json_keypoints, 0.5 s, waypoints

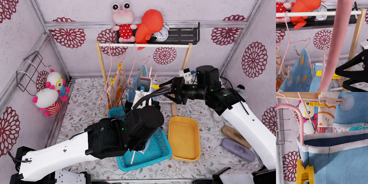R 311 -55 365, 43 80 -42, -8 -43 -90, 49. L 209 28 467, 96 -23 -16, -23 -97 1, 4. Camera -130 61 886, 64 -1 -77, -2 -100 -1
{"right": {"points": [259.7, -151.7, 414.6, 313.9, -40.8, 395.8, 308.5, -70.1, 333.7]}, "left": {"points": [93.5, 54.8, 485.9, 206.0, 15.8, 466.6, 211.5, 39.5, 466.4]}}

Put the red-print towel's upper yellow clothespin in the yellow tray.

{"right": {"points": [264.4, -143.3, 418.2, 316.2, -41.9, 379.0, 314.7, -50.1, 360.8]}, "left": {"points": [93.5, 55.0, 485.5, 206.4, 18.1, 465.8, 211.0, 37.6, 465.8]}}
